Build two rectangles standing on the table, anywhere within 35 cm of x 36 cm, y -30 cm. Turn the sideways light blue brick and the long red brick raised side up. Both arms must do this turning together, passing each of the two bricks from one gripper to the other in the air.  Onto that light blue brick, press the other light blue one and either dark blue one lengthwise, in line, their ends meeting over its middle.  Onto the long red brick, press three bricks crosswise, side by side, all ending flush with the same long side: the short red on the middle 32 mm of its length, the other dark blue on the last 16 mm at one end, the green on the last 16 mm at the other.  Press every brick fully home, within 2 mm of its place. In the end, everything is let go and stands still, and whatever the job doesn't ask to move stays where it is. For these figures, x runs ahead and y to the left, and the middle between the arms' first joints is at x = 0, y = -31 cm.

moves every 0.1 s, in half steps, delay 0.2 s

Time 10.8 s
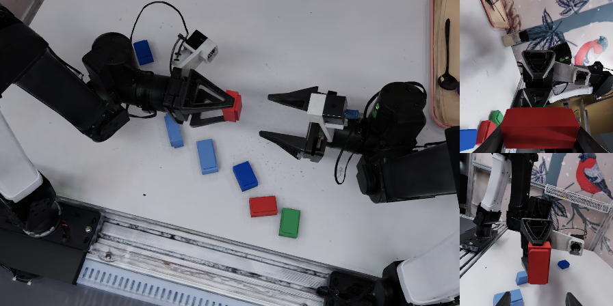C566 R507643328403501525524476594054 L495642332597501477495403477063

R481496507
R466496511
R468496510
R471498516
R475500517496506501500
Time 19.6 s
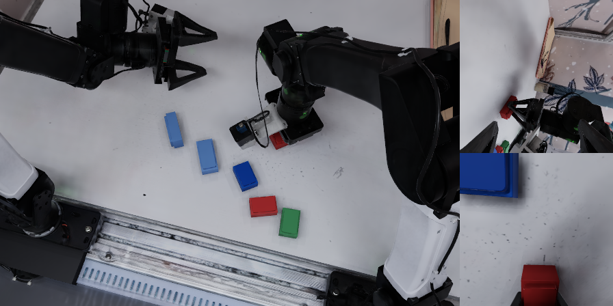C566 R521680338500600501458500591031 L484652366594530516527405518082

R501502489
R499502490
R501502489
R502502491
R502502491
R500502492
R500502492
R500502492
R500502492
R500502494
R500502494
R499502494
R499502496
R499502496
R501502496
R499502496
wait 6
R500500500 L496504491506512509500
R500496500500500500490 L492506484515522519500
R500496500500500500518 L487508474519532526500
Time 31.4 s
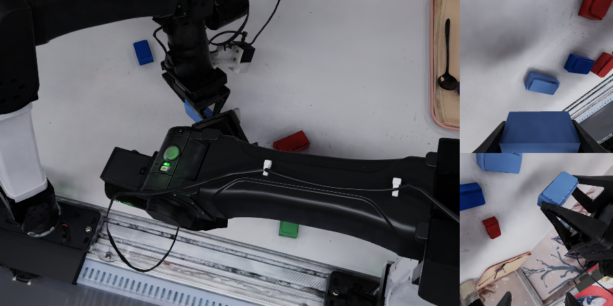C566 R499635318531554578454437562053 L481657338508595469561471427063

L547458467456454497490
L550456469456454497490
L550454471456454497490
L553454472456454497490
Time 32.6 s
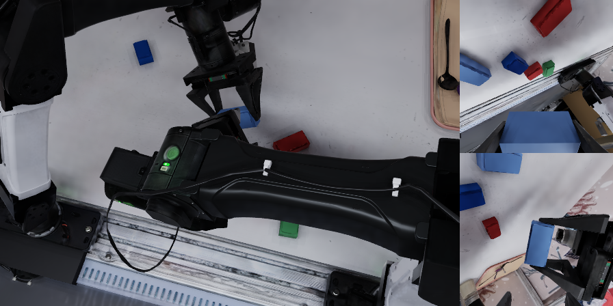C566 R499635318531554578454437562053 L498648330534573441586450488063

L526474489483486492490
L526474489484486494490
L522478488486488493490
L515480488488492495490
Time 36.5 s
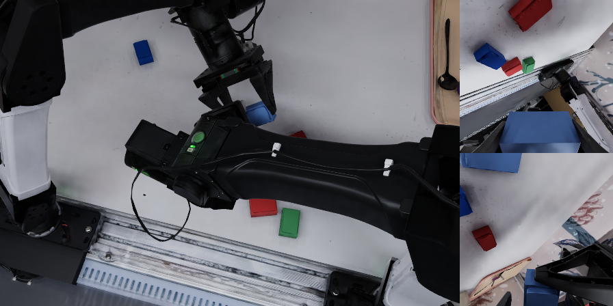C566 R501644327531555577454438563053 L503644328544565438585447505063

R504496501502500501463
R502500500502500500463
R502502500500500500481
R502500500500500498487
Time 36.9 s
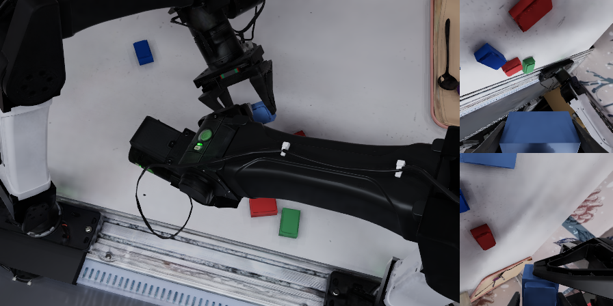C566 R502643328531555578455436563036 L503644328544565438585447505063

R502500500500500498487
R502500500500500498487
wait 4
L500500500500500498521
L500500500500500498521
L500500498500500500515
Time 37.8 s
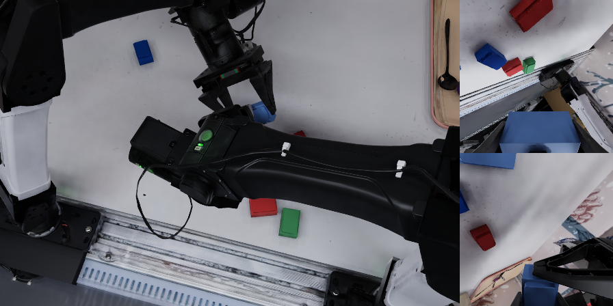C566 R502644328530555578456436563031 L503644328544565438585447505065

hold
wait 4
L484482519
L471466539
L471462539
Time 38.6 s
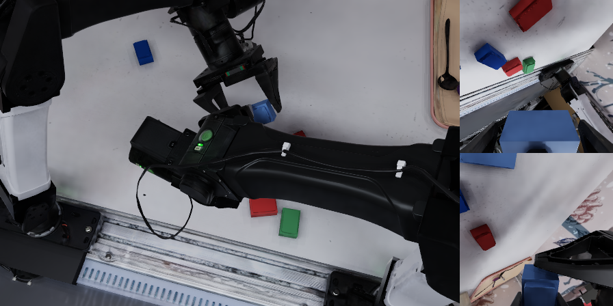C566 R502644328531555578455436563031 L503644328544565438585447505082

R495492487 L457482550504496507500
R489482474 L442512548505494519500
R484472463500502502490 L432526557509492527500
R480474472 L448522546507496521500
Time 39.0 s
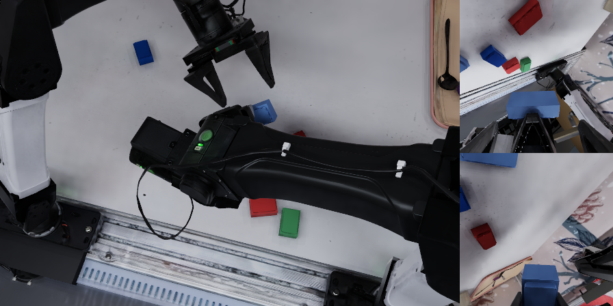C566 R503643327531555577455437563031 L499637335547566441583445506082

R486488485499512511490 L448528548512494522500
R493504498493520512490 L445536549513494526500
R492512500490524517490 L437546560516490529500
R494512501491520515490 L447538549512492524500
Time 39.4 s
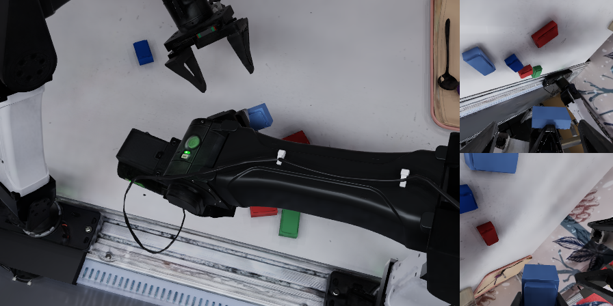C566 R500639323531556577457436563031 L492638343545572447587452508082

R498516507489522515490 L445540549513490526500
R497522511486524518490 L441542550515490527500
R494526518485528522490 L433548561518488530500
R495522512488522518490 L445540551515490525500
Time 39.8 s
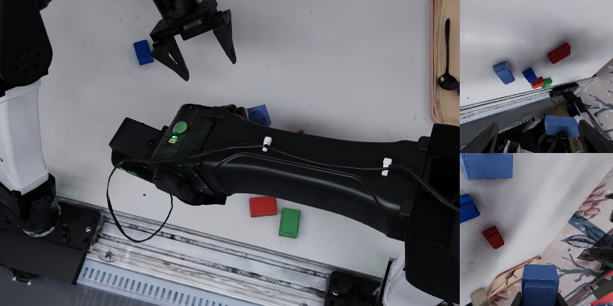C566 R500640324534561572468436570031 L484642351540580455591460510082

R493524512488520518490 L446538553515488525500
R491526513487522520490 L442540556517488527500
R491528521485526522490 L433546567518484528500
R491524515488522518490 L444540554514488523500
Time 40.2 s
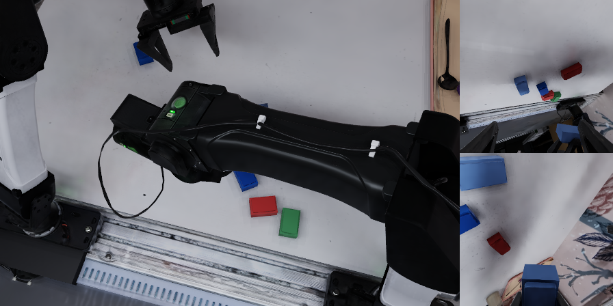C566 R500643327537567564481437576031 L477646358534587464594468512082

R491524513488522518490 L444542554515488525470
R489526513487522520490 L442544556515488527470
R489528519485526522490 L432548565518486530484
R491524515488522518490 L444544554513488526500
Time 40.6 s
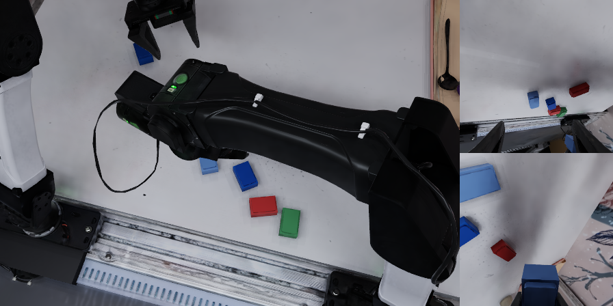C566 R500645331538573557495440580031 L469649367528592473595475517060

R489526513488522518490 L440548555513486528500
R488528511487522520490 L439552559514486529500
R488530518485526522490 L429558568514484531500
R491526515488522518490 L442554554511486526500
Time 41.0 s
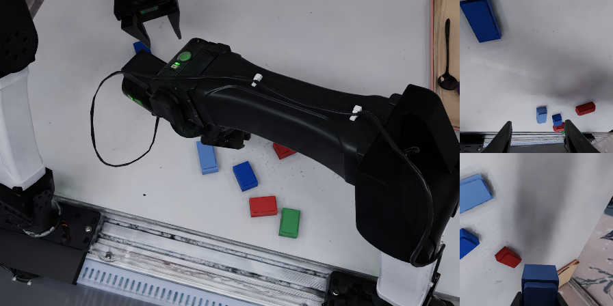C566 R500648334537579549509445583031 L462651374522596484596482521052

R487526514486522518490 L440560557509486529500
R487528512485522520490 L440564557512486530500
R484530517484526525490 L431570567514484531500
R491526513488522518490 L442560554511486526500
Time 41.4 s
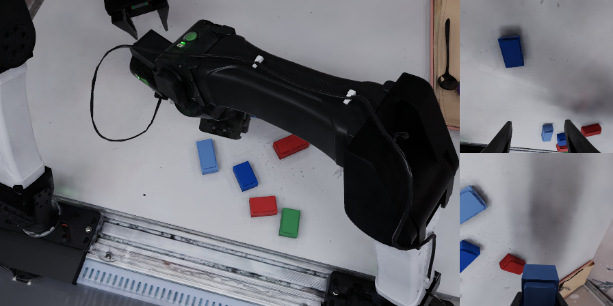C566 R500651337535584541522450584031 L454655382514599492596489527052

R488530518485526522490 L456572538505490521500
R485534520482532527490 L470584526503494518500
R481540532479538532490 L477576516500496515500
R486544535476544535490 L481560513499498513500
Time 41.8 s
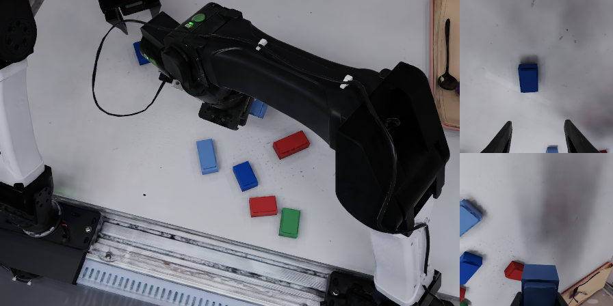C566 R500653341532589532536457583031 L448660389506600499595495532052

R483546531474544536490 L485538514501498510500
R480544526474542536490 L485532512500498508500
R478546526475542538490 L483532506498498509500
R478548526475542538490 L485530504496498509500
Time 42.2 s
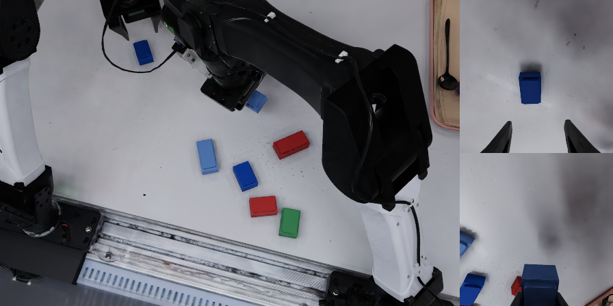C566 R500659348523596518559472576031 L448665390504600500595496532052

R479562522476538535490 L484528502496498509500
R477570516479534530490 L490522501496498507500
R474572513484526525490 L494510501
R473566507489518519490
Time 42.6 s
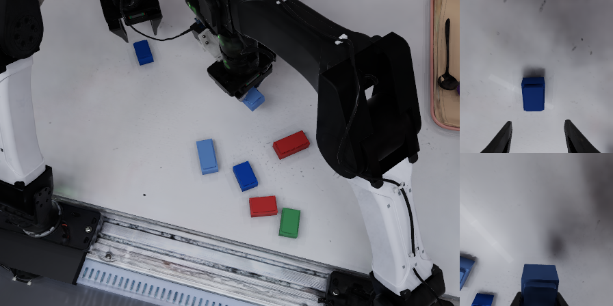C566 R501665353510599505576489564031 L446668390501600499595499533052

R475562500493510514490
R481556497494506510490
R483550498496504507490
R484542502498504507490
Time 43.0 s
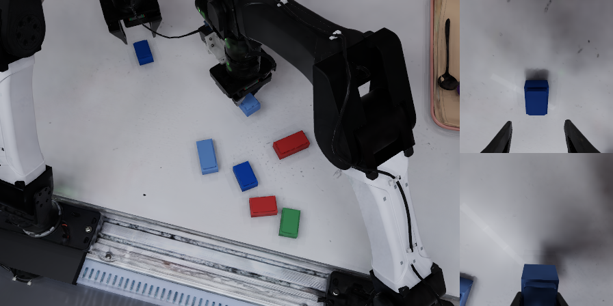C566 R499673354504600500581497558031 L446669390499600499594501533052

R487540499495504505490
R489542497495504503490
R491544496495502503490
R490544494495502503490
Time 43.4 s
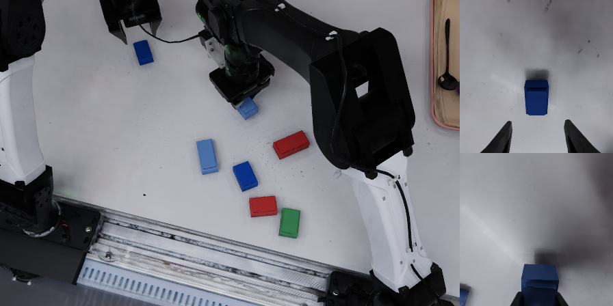C566 R498676355502600501582497558031 L446669390499600499594501533052

R492538494495502503490
R491532496495502503490
R491528496495502503490
R490526494495502503490
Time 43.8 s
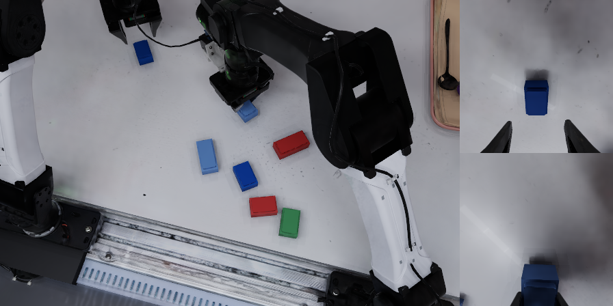C566 R498678355502600501582497557031 L446669391499600499594501533052

R492526494495502503490
R492524494492502502490
R494522493494502501490
R495514495
